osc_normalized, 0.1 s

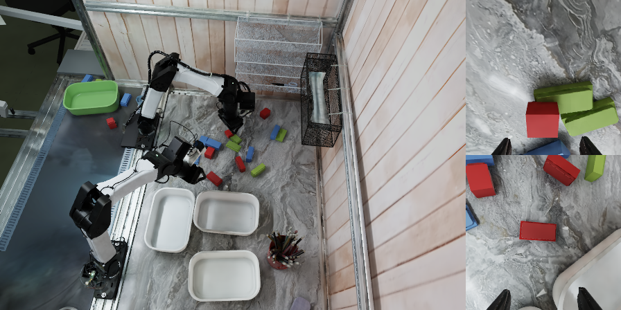R 276 46 135, 45 30 -84, 80 -55 23, 56. L 378 317 67, 2 -1 -100, 62 -79 2, 57. Camera 451 -510 1233, -4 51 -86, 100 8 0

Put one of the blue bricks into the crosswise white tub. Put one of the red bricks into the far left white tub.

[-0.021, 0.088, 0.001, 0.001, 0.029, 0.068, -0.19, -0.003, 0.002, 0.001, 0.000, 0.001, -0.004, -0.19]
